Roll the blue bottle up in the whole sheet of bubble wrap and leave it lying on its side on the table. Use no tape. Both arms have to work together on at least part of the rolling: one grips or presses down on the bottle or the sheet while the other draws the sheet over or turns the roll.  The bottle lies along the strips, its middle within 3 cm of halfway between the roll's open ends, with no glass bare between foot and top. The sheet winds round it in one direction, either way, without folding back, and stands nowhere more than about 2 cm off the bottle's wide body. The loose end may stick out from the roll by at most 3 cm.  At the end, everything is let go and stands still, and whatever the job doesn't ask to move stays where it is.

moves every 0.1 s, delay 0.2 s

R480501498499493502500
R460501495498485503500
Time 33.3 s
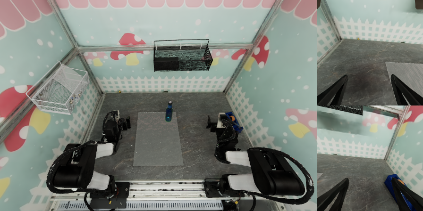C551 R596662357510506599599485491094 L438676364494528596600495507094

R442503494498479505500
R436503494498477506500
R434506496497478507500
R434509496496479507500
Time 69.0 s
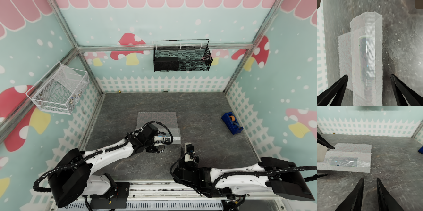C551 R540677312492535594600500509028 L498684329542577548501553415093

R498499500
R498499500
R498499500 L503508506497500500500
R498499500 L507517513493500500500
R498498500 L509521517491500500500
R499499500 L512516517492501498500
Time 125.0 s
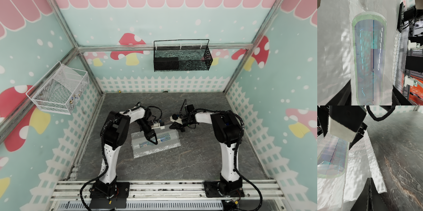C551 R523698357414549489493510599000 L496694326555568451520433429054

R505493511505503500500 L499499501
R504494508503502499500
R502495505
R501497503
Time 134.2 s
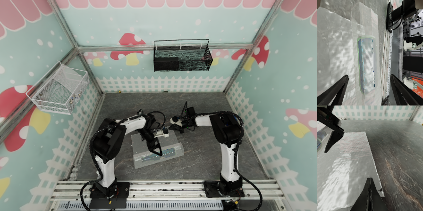C551 R521699356411544493493501600000 L503687310560564452515432428091

R506512500498503494500 L488491505517500512500
R506512500498503494500 L490490507525499513500
R506512500498503494500 L492497504529498513500
R506512500498503494500 L493508503530497514500
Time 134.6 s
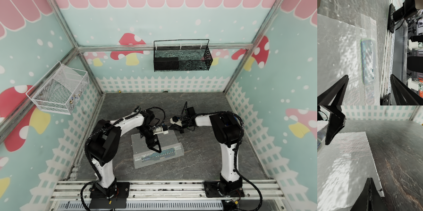C551 R521699356411544493493501600000 L501681313557571460516442420091

R506512500498503494500 L494515504532495515500
R506512500498503494500 L495515506535494514500
R506512500498503494500 L498512505539493513500
R506512500498503494500 L500508506542491512500
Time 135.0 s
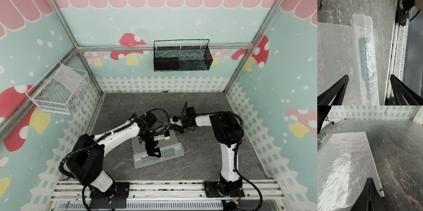C551 R521699356411544493493501600000 L500680308550585481516469406091

R506512500498503494500 L502506505545490512500
R506512500498503494500 L503504505548489511500
R506512500498503494500 L500502514536487508500
R506512500498503494500 L498499524524486504500
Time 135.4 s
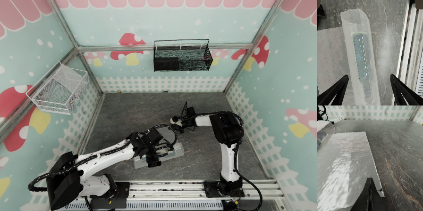C551 R521699356411544493493501600000 L501683300540591513512508401091

R506512500498503494500 L497496531515485500500
R506512500498503494500 L497497525511488500500
R506512500498503494500 L497499519508490500500
R506512500498503494500 L497500516506492500500
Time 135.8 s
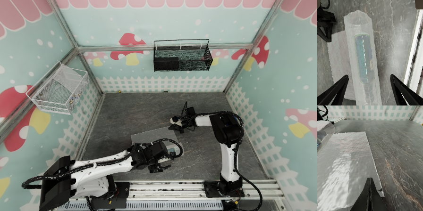C551 R521699356411544493493501600000 L502683300536588532514529405091

R506512500498503494500 L497501513504494500500
R506512500498503494500 L498502508503496501500
R506512500498503494500 L499503504
R506512500498503494500 L500504501
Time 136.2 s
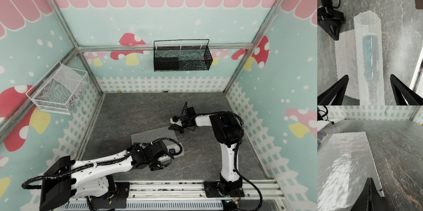C551 R521699356411544493493501600000 L502682304535585539520534408091

R506512500498503494500 L500504499
R506512500498503494500 L500502498
R506512500498503494500 L500501498
R506512500498503494500
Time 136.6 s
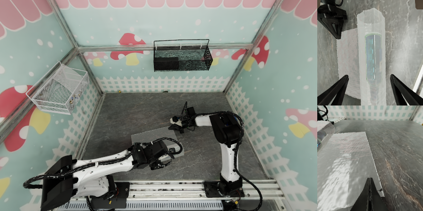C551 R521699356411544493493501600000 L501683305533585541522535409091

R506512500498503494500
R507512500498503494500 L501500494499499500500
R506512500498503494500 L503500489499497500500
R506512500498503494500 L503500488499497500500
R506512500498503494500 L501500490499496501500
R507512500498503494500 L497507498500496501500
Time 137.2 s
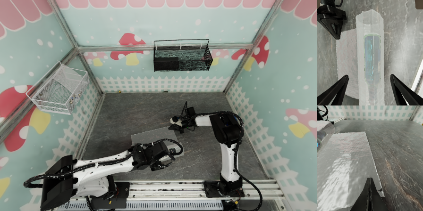C551 R521699356411544493493501600000 L502683303534585541522535409091

R507512500498503494500 L496513503500497502500
R506512500498503494500 L495521507
R506512500498503494500 L497525509
R507512500498503494500 L499522511
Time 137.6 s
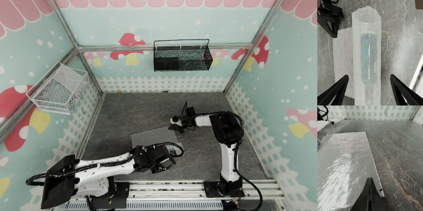C551 R521699356411544493493501600000 L502686302531586541524534409091

R506512500498503494500 L502517511
R506512500498503494500 L505512510502502497500
R506512500498503494500 L506509508501502497500
R507512500498503494500 L506505506503503498492
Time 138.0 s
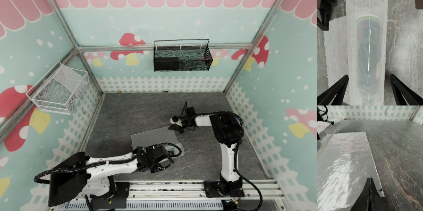C551 R521699356411544493493501600000 L499694304528587541526535410091

R506512500498503494500 L505502504504503499492
R506512500498503494500 L504500502506502500481
R507512500498503494500 L503499502508502501485
R507512500498503494500 L502499502509501502479
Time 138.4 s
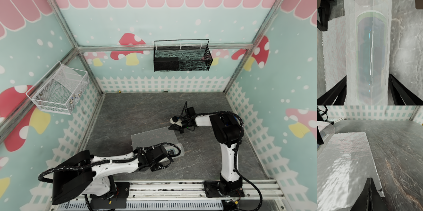C551 R521699356411544493492501600000 L500696306530585543526536410080

R507512500498503494500 L501499503510501502486
R506512500498503494500 L500499504511501503479
R506512500498503494500 L500499505512500503486
R507512500498503494500 L500499504509500503488
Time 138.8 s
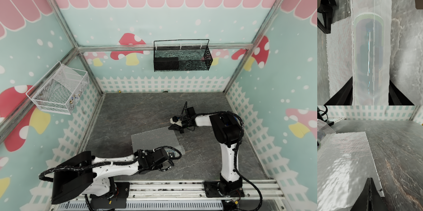C551 R521699356411544493492501600000 L501696305529583548524542413056

R506512500498503494500 L500499504506500502489
R506512500498503494500 L500500504504500501489
R507512500498503494500 L500500504503500501490
R507512500498503494500 L500500504503500501490
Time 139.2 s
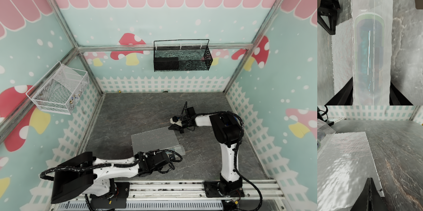C551 R521699356411544493492501600000 L501696306528580553524548416054

R507512500498503494500 L500500504503500501490
R506512500498503494500 L500500503
R507512500498503494500 L500500502
R507512500498503494500
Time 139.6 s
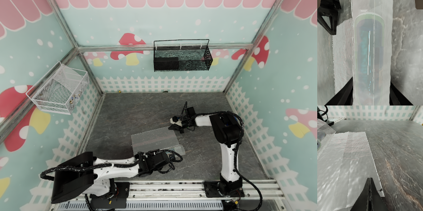C551 R521699356411544493492501600000 L501696306528579555524550416054

R506512500498503494500
R506512500498503494500
R506512500498503494500
R506511500498503494500
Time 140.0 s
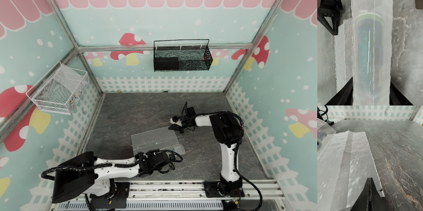C551 R521699356411544493492501600000 L501696307527578556524551417054

R506512500498503494500 L500499499492501498490
R506511500498503494500 L500497499486500496490
R506511500498503494500 L501495498479501495490
R506511500498503494500 L501493496476501494490
R507511500498503494500 L501492495474502493490
